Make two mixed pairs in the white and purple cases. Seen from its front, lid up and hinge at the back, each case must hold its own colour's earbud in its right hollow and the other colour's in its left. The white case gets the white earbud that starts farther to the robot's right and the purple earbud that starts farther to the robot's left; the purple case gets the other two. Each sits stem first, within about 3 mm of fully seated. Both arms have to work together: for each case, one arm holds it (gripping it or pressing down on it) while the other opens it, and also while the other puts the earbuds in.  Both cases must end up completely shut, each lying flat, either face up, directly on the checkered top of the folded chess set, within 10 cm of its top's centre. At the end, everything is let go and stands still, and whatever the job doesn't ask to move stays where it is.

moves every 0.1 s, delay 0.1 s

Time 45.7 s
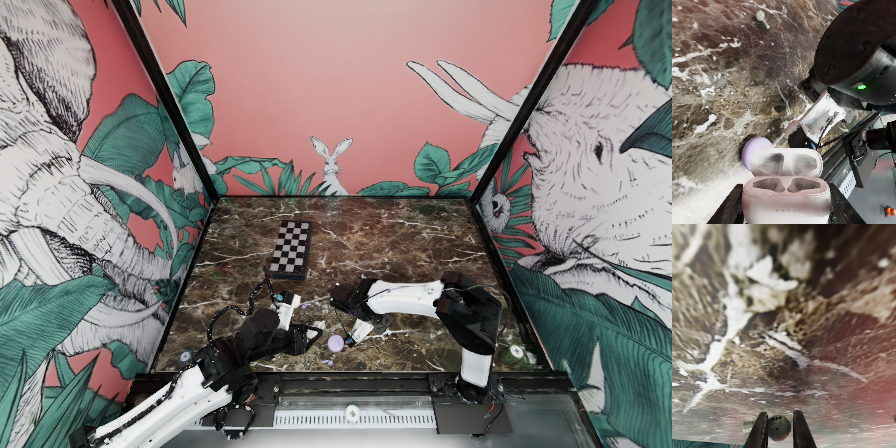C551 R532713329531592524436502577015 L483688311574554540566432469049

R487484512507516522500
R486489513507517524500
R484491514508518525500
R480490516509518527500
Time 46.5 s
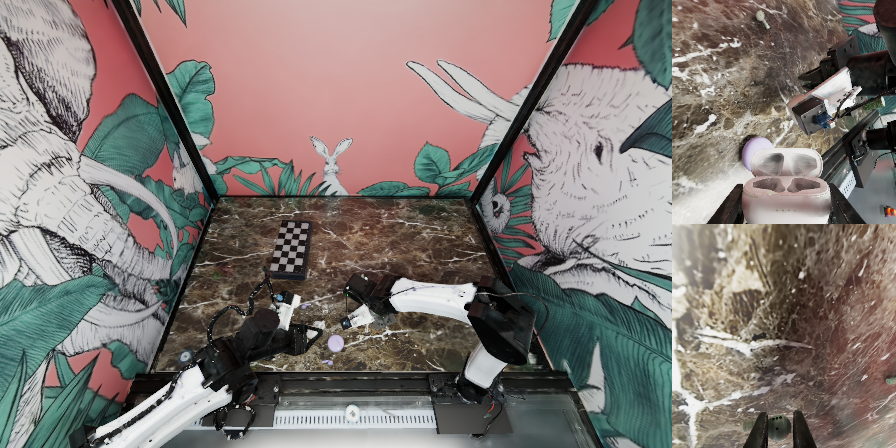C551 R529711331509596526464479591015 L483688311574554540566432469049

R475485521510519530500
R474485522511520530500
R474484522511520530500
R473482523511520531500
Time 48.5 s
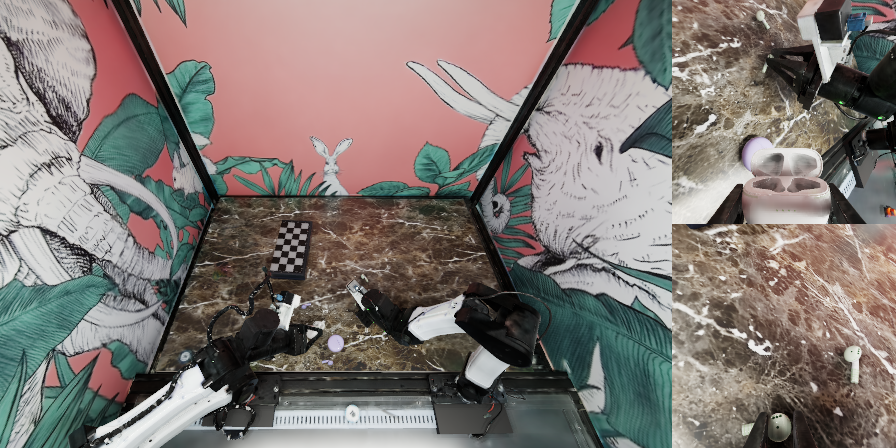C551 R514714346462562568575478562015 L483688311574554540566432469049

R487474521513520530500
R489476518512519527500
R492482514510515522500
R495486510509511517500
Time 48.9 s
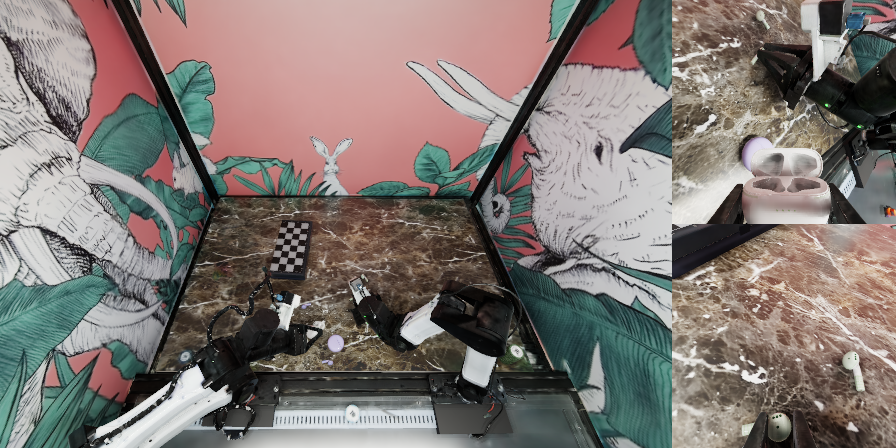C551 R511714349463551578587490548015 L483688311574554540566432469049

R497489508508507514500
R498492506506505510500
R499494504505504508500
R500497503504503505500
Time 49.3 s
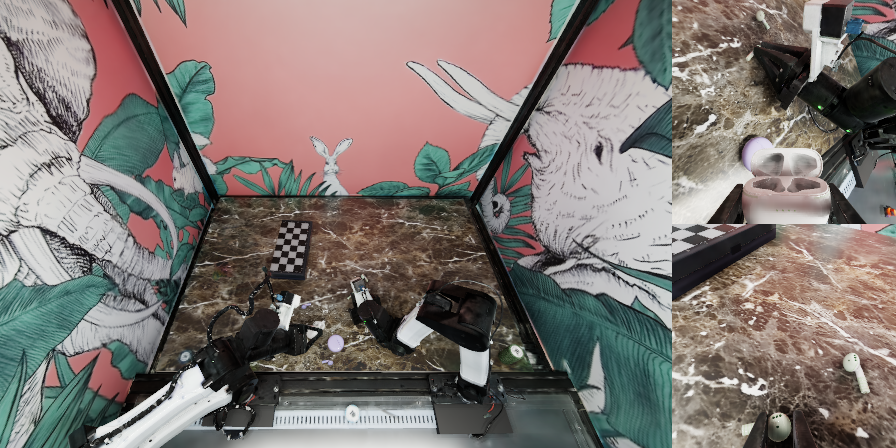C551 R510714350463544582590497543015 L483688311574554540566432469049

R501500501503503504500
R501502500503502503500
R502502500502502502500
R502502500
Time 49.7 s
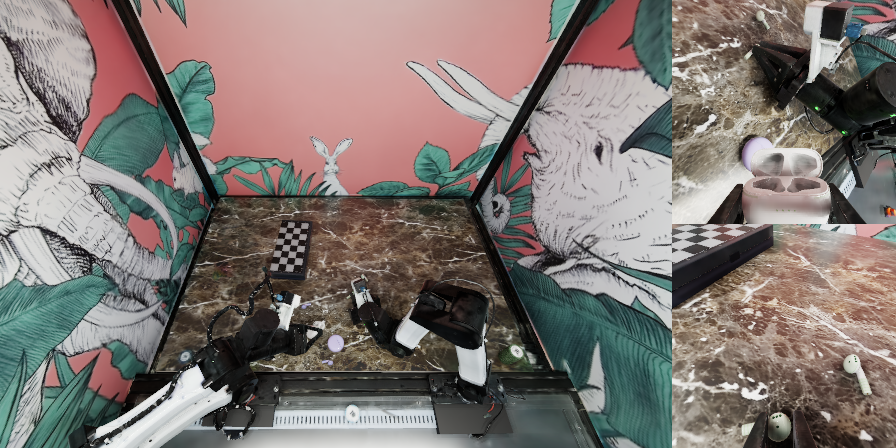C551 R510714350462540583591499542015 L483688311574554540566432469049

R502502500
R502502500
R502502500
R502502500
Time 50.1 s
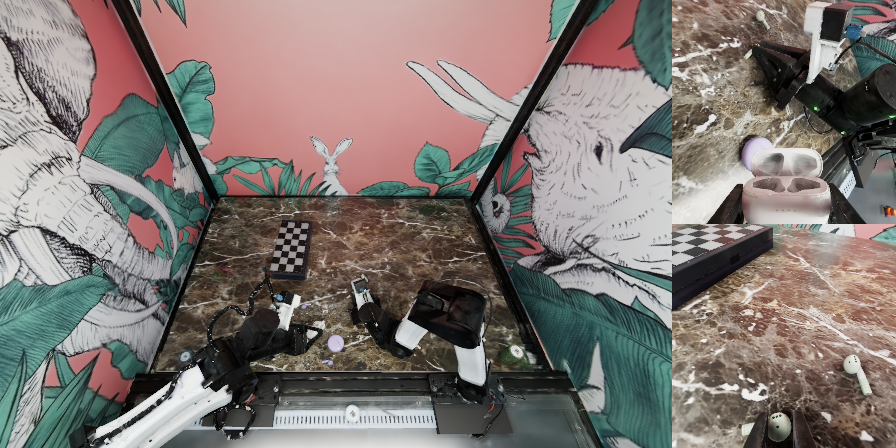C551 R510714350462540584591499541015 L483688311574554540566432468049

R502502499
R502502499
R502502499
R502502499
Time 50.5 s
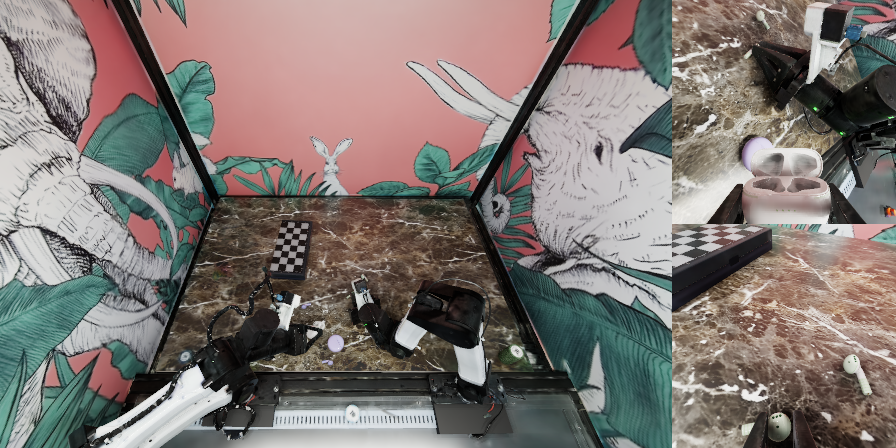C551 R510714350462539584591499541015 L483688311574554540566432468049

R502502499
R502502499
R502502500
R502502500
R502502500
R502502500
R501502500
R501502500
R501502500
R501502500
R501502500
R501502500
R501501500499500500519
R501501500500500500519
R499498501501500501512
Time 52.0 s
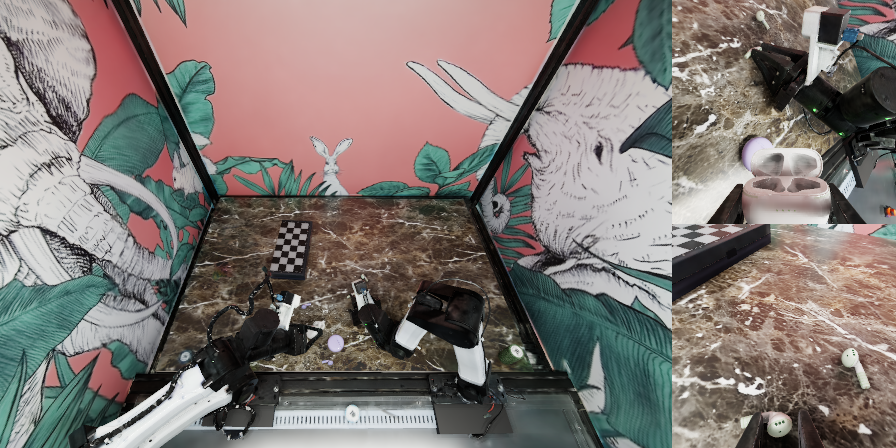C551 R511715350463541584591498541021 L483688311574554540566432468049

R494494501501499503500
R494494501501498503500
R494494501501498503500
R494484501501499503500 L507499501502503498490
R494473501501499503500 L514499502503506497490
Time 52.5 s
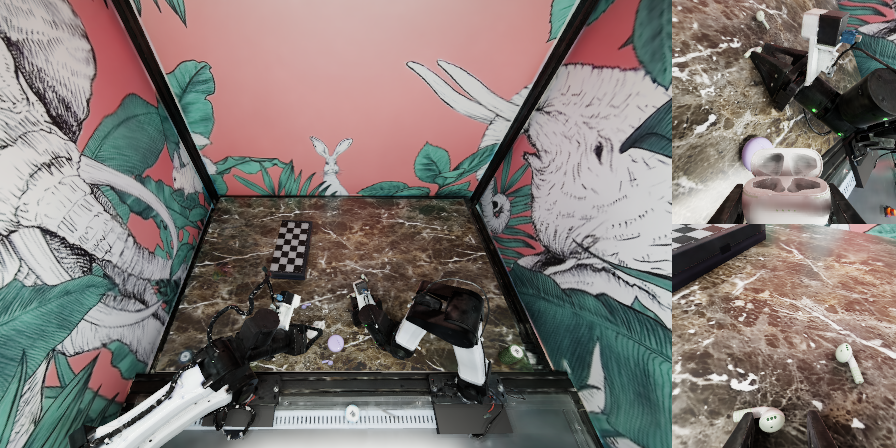C551 R512716350465541584592497539033 L483688311574554540566432468049

R495467502501496502500 L521498503505508496490
R495461504502494502500 L524500503506509495490
R494467504502488501500 L525501502506510494490
R496476505501483499500 L525501502507510494490
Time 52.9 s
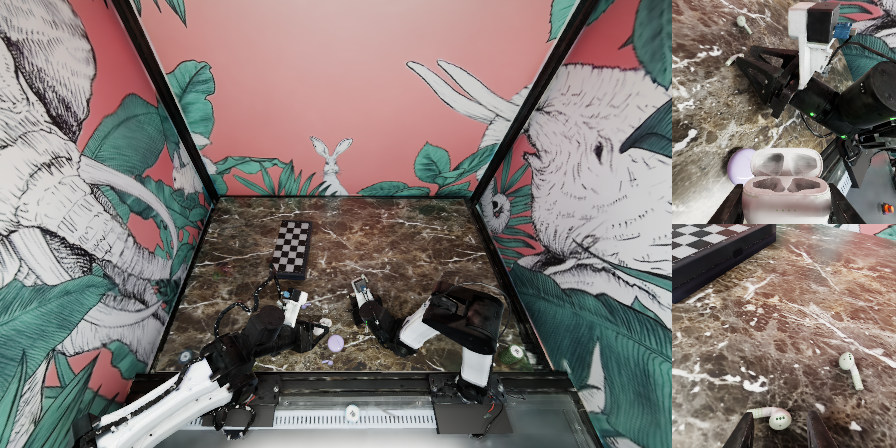C551 R511712349462544581590497544033 L487686312578550538563432463049

R496483504501478497500 L525500502507510493490
R493483503501475497500 L526499501508510493490
R489480502502472498500 L525498501508510492490
R487478502503471498500 L525497501508510492490
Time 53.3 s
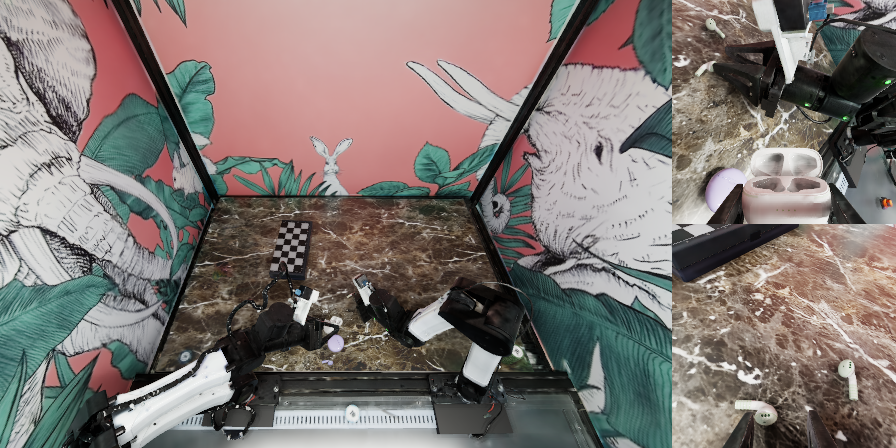C551 R513712350451553570579493560033 L496686314583544533555431453049

R486477501503470498500 L525496501508510492490
R485476502503470498500 L525495500508511492490
R483473504504469499500 L524495499509511491490
R484473504505469500500 L524493499509511491490
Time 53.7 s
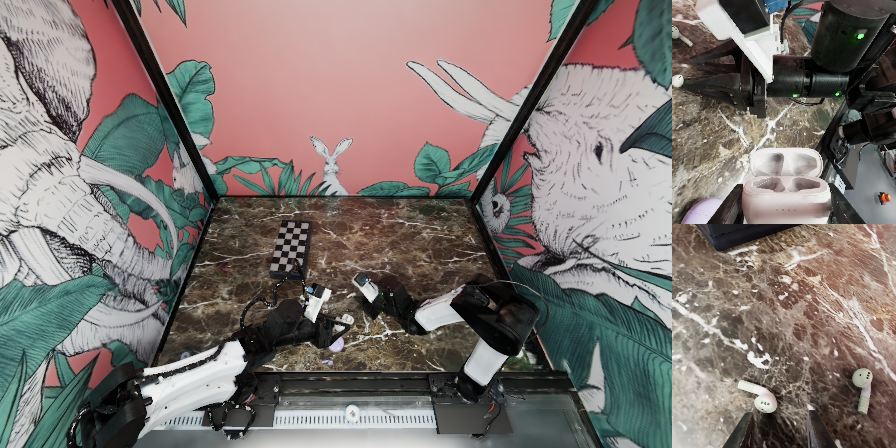C551 R514714349440561552561493579033 L503687315588539528548432445049

R486475503504469499500 L524492499509511491490
R488476502504469498500 L524490499509511490490
R489477502504469498500 L524489499509511490490
R491480501503469498500 L526485500510511489490
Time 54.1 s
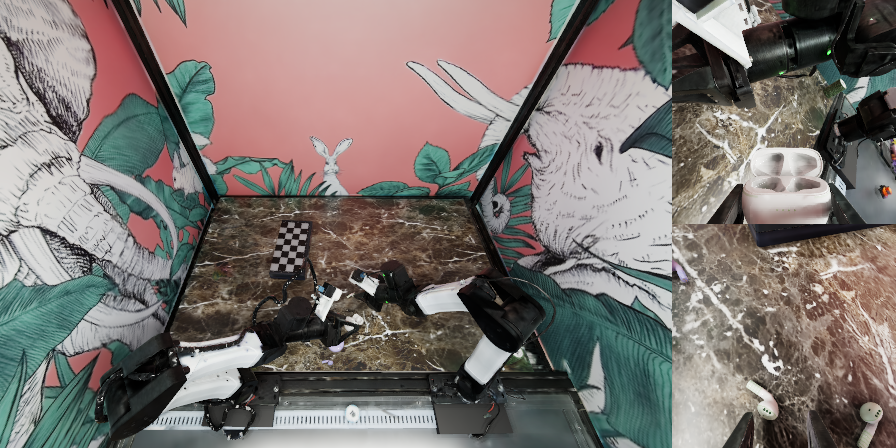C551 R513712350432565533538493592033 L510689316591535522540433438049

R493485499502469497500 L527482500511511489490
R495490498501469495500 L526483500511511489490
R496491497500469495500 L525484500510511490490
R497490497500470495500 L524487499509511490490
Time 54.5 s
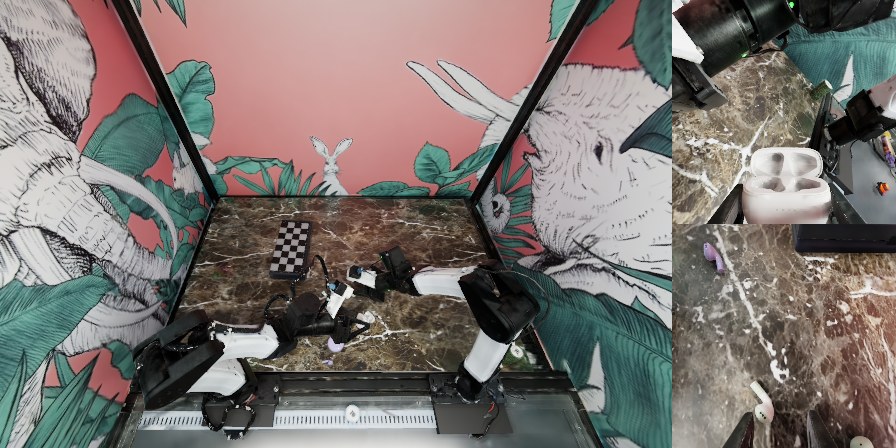C551 R512710351429569515514493599033 L517687317595528516531435431049

R499491496500470495500 L523488499509511491490
R500491495499470495500 L523490498509511491490
R501491494500478498500 L515492496507509493490
R502491494500480498500 L514493496506509494490
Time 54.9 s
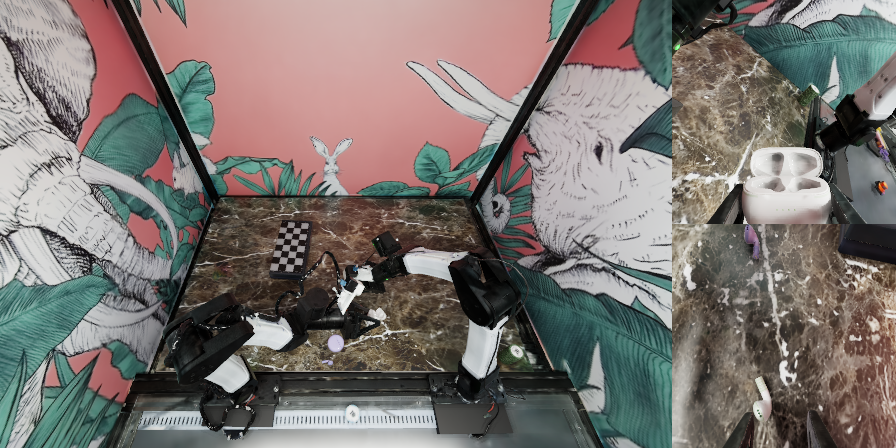C551 R512710352435575492483496599033 L525685319598520509519438424049

R503491494499482499500 L512494495506508495490
R499489500500482499500 L513496496505508495490
R499489502501487501500 L508499496504506497490
R500489499501488501500 L506500495503506497490
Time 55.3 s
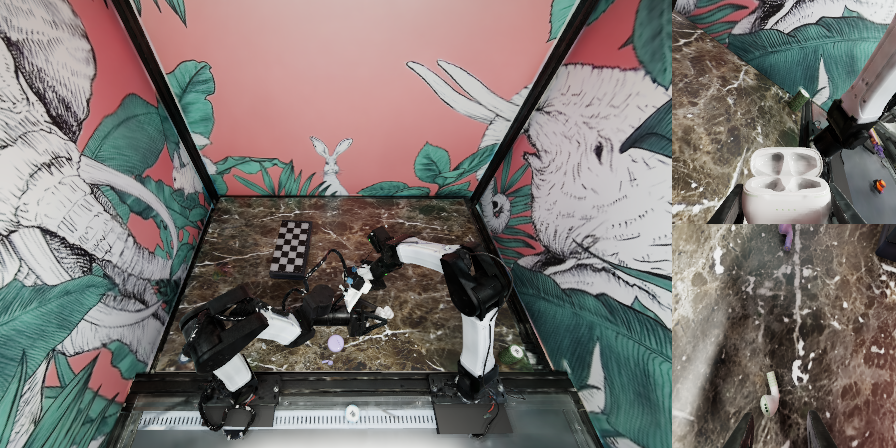C551 R513711351441578479467500594033 L530683319599515504512441420049

R500489500500489500500 L506500496503505497490
R499489503501489500500 L508501497503505497490
R499490504501489500500 L508502497503505498490
R500491502501489499500 L508501496503506498490
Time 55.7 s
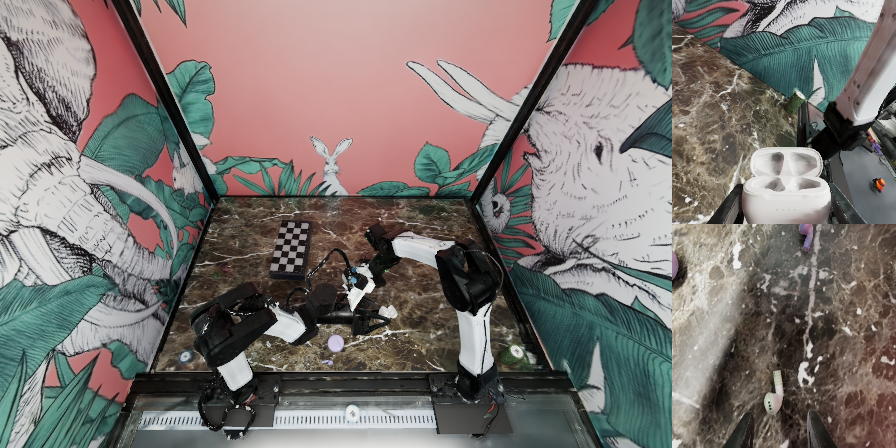C551 R513710351445578472457502590033 L532683319599512501508443418049

R500491502501492500500 L505501496502505499490
R501492501501495500500 L502503495501504499490
R501492501502497501500 L499504495
R500492503502498501500 L499506495
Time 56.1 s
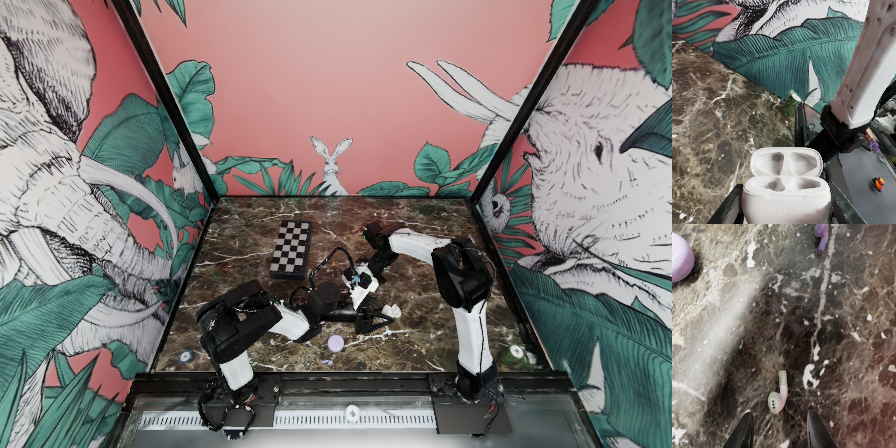C551 R513710350448578467451504587033 L534681320600510499504445416049

R499492505503499501500 L498506495
R498492505503499501500 L498506496
R498493506503500501500 L498506496
R499494505 L498505497
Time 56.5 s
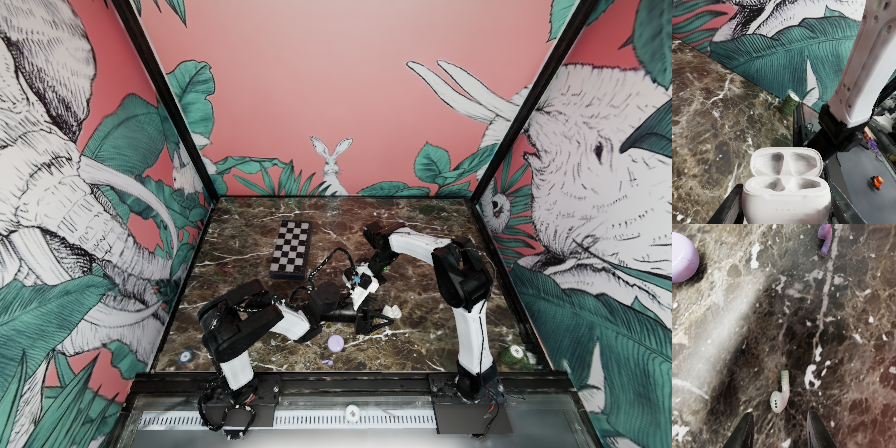C551 R513709350448578467450503586033 L534682319600509497503445416049

R500496503 L498505498
R500497502 L498504498
R500497502 L498503499
R500497501 L499502500
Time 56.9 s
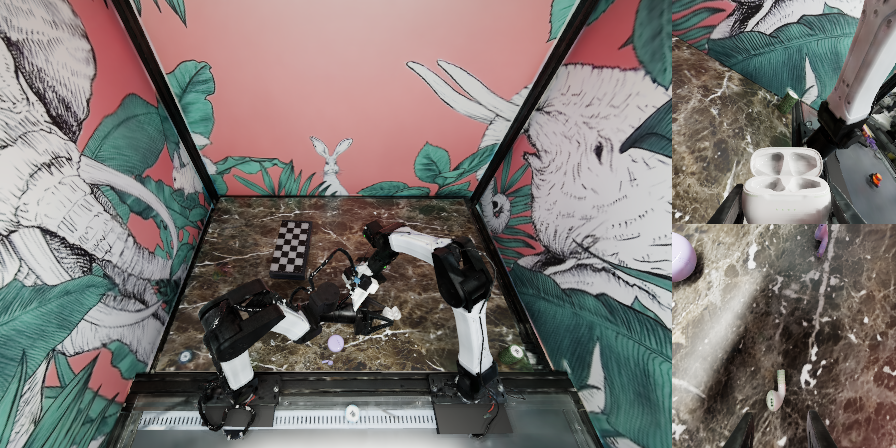C551 R513709351448579467449502586033 L534682318599510496502445416049

R500497501
R500497501
R500496501
R500497501
R500497501
R500498501
hold
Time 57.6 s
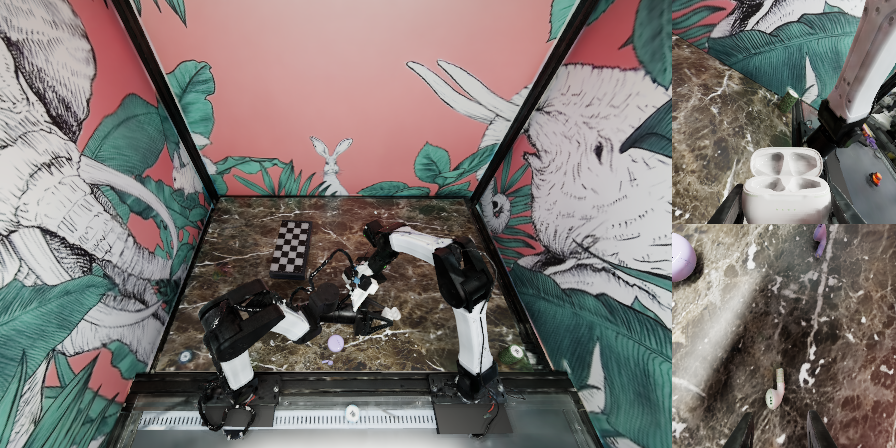C551 R513708351448579468450502586033 L534683318599510496502445416049

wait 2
R499508497500498500500
R498513494500497500500
R498518492499496500500
R499518491499496500500
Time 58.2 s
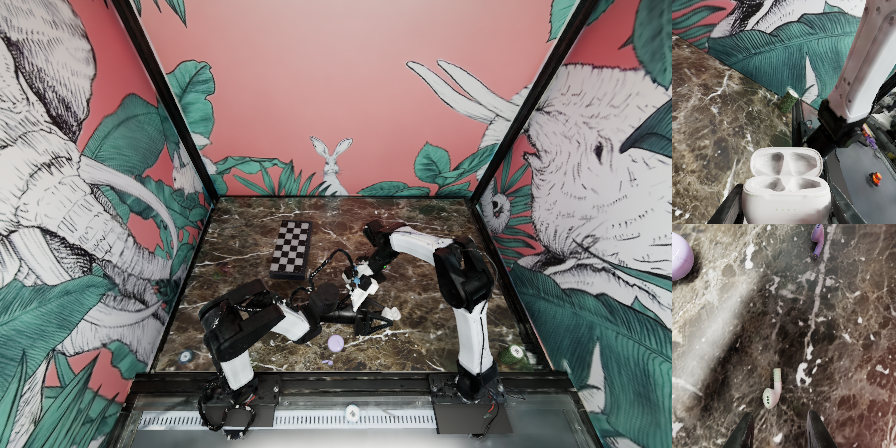C551 R513708352447579469449500586033 L534683318599510496502445417049

R499519493498497499500
R498520493498497499500
R498522493497498499500
R498525491497498498500
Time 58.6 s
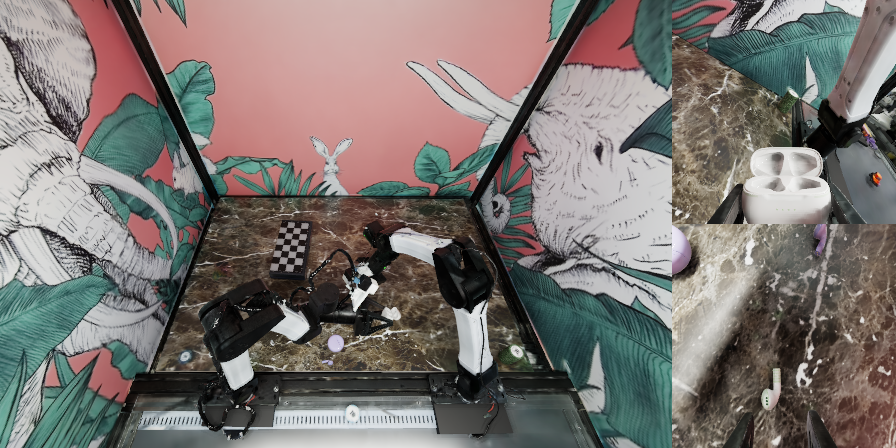C551 R513709352447579470448498586033 L534683318599510496502445417049

R499526490496498498500
R499525490496498498500
R499525491496498498500
R499523491496498498500
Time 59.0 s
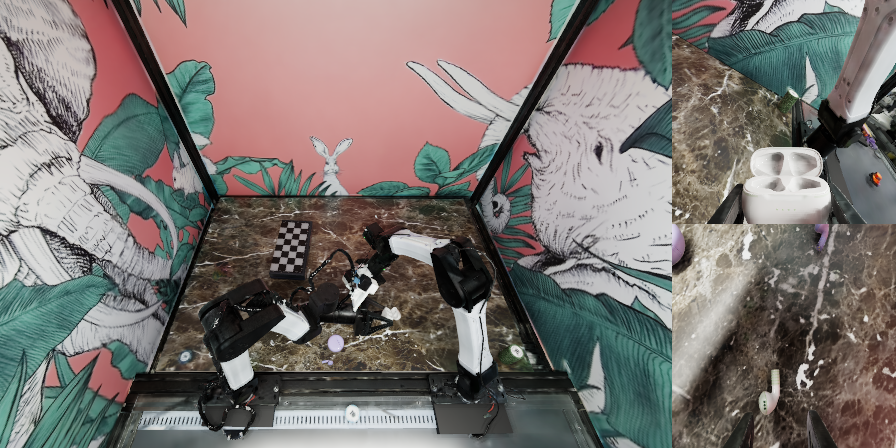C551 R513712352446579470448497585033 L534683318599510496502445417049

R499521491496498498500
R500519490495498498500
R500518490495498498500
R501516490496498498500
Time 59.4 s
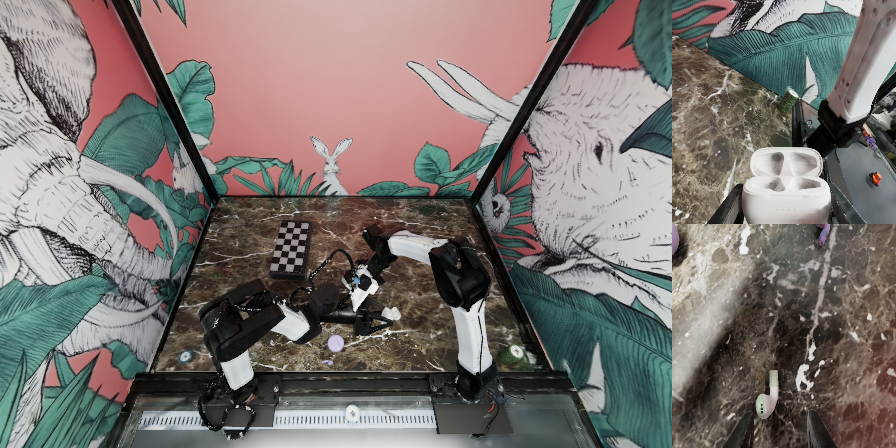C551 R513714352447579469448498585033 L534683318599510496502445417049

R500508493497499499500
R499501498
hold
hold
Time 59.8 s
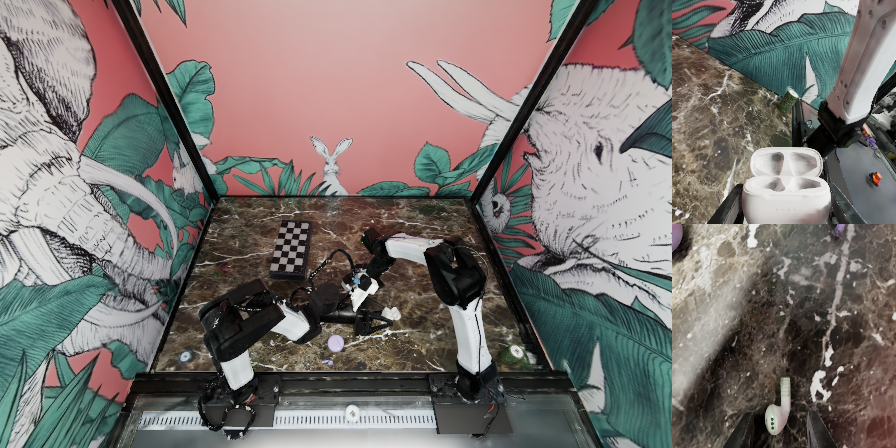C551 R513717350448579466447501585033 L534683318599510496502445417049

hold
R500502497
R499503495
R499503495500500500477
R500503495500500499477
R502503497500500498487
R503503499
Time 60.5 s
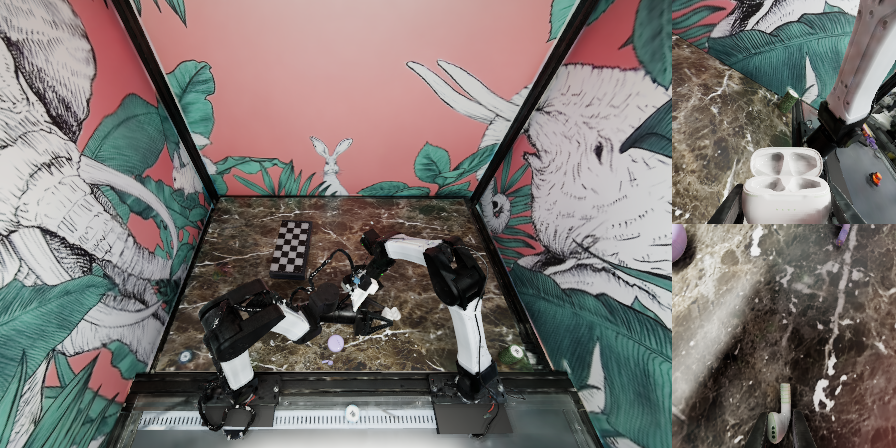C551 R512717349447577465446501584014 L534683318599510496502445417049

R503503499
R503503499
R503495500501501497506
R504487501
R504479502
R505470504501500497500
R512460512505499496500
R517452521509498495500
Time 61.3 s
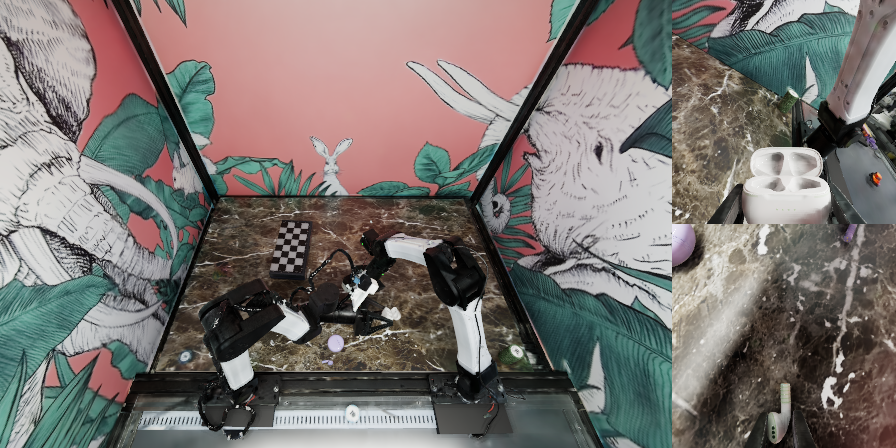C551 R513716348449578464446504584014 L534683318599510496502445417049

R518455520510498496500
R525456522512497494500
R531458522512496492500
R534456525513495491500
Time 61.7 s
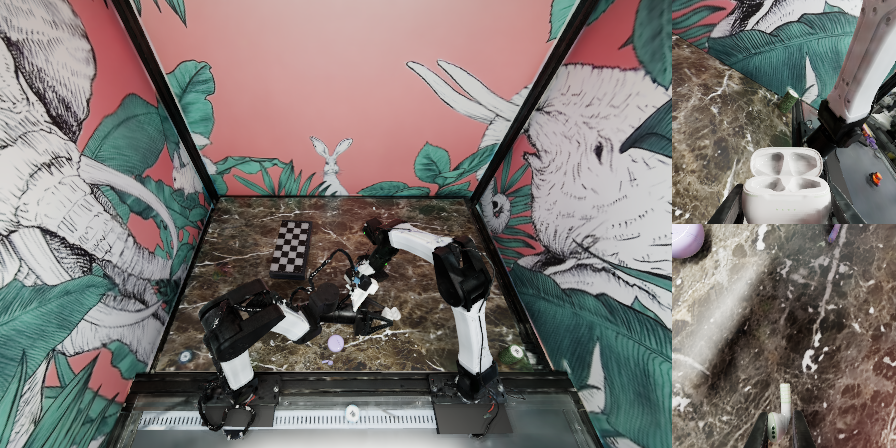C551 R516708353454583468444501583014 L534683318599510496502445417049

R527462520511496494500
R529461517512496493500
R532459515512495492500
R535454520514494491500
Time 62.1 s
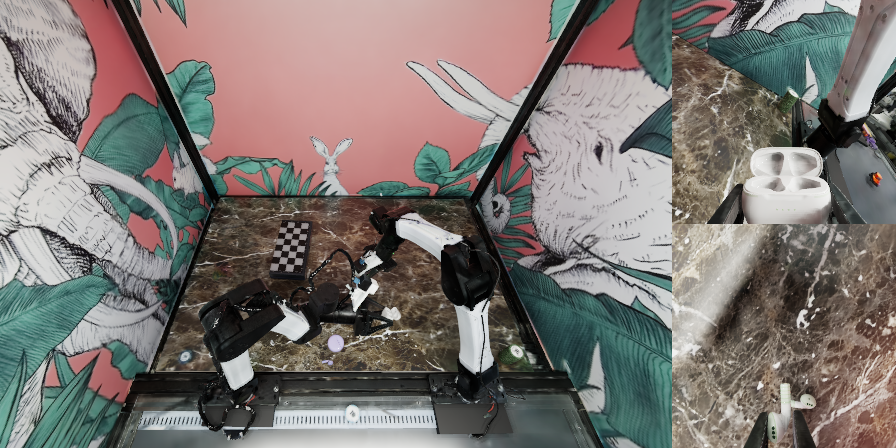C551 R524701359463589474440499580014 L534683318599510496502445417049

R538449522517494490500
R540449519518494488500
R536454512516494489500
R536453509517493487500
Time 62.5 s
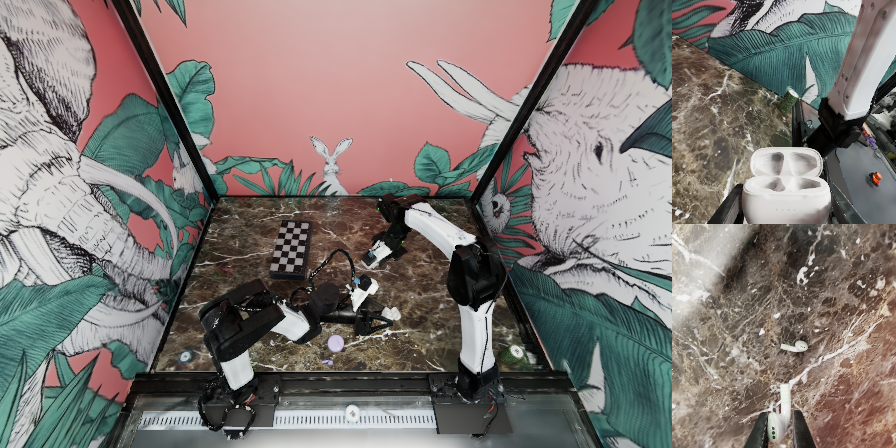C551 R533692366474595485435494576014 L534683318599510496502445417049

R539452508518493486500
R531459506515495489500
R530458502517494489500
R530458498519494487500
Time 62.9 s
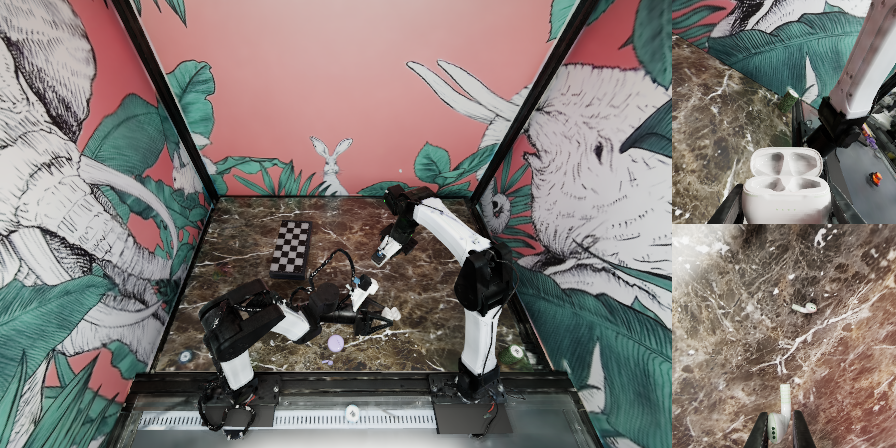C551 R541683367486599496429493570014 L534683318599510496502445417049

R530457490521492485500
R528458485523492484500
R521462479524491484500
R517465477524492483500
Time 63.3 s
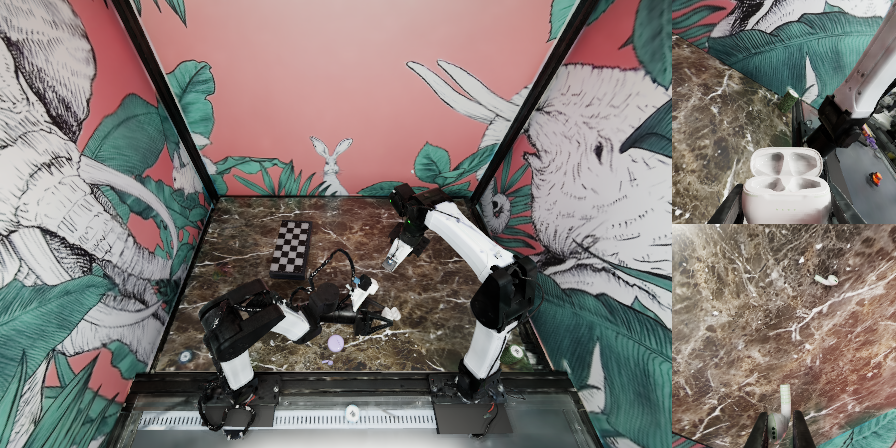C551 R547676364497600509423492564014 L534683318599510496502445417049

R513469479522494485500 L506512505502502499490
R511472483521496487500 L513524511503504497490
R511476484520498489500 L519532515505506495490
R511479490516500492500 L515516513507506493490
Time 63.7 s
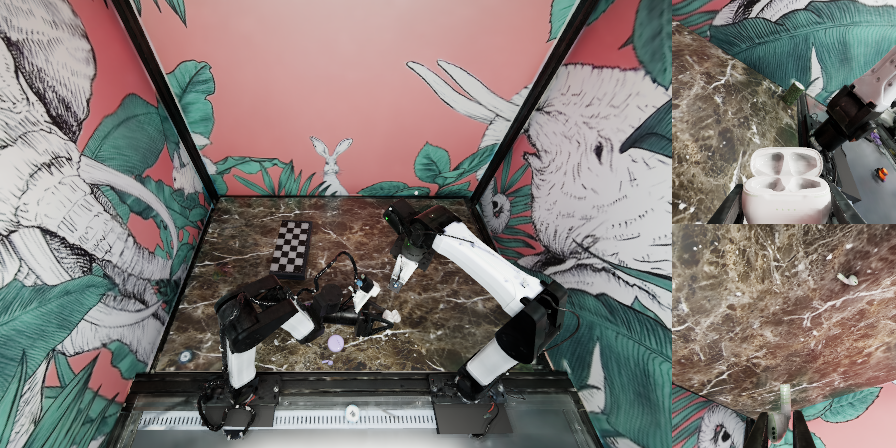C551 R549669353511596528414495551014 L536692320599513495503443418049

R509480490516500494500 L516503515510508488490
R507480489516501494500 L518498518513510486490
R506482482516500493500 L521508523513511486490
R505482488514501496500 L513508515510509490490
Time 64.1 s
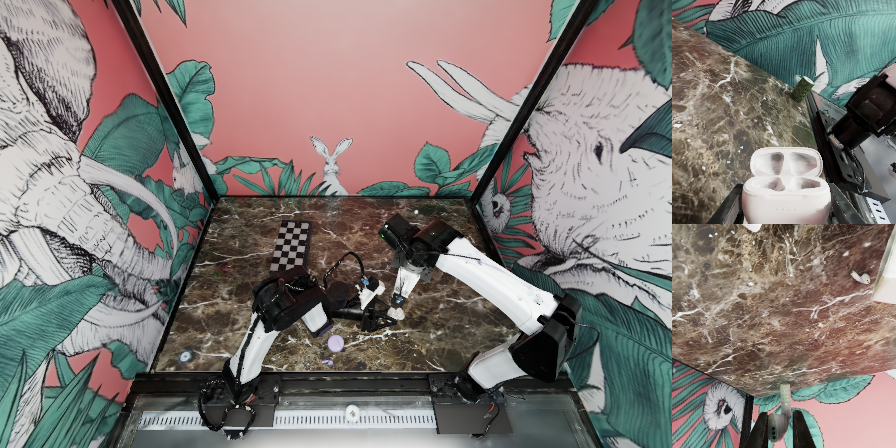C551 R550667347517591538411498546014 L542700326599509490496447415049

R506489493512503498500 L509491516511511489490
R506496496510504499500 L508473520513514487490
R504499496509503499500 L509466525513514486490
R500498499509503501500 L503469520511512490490
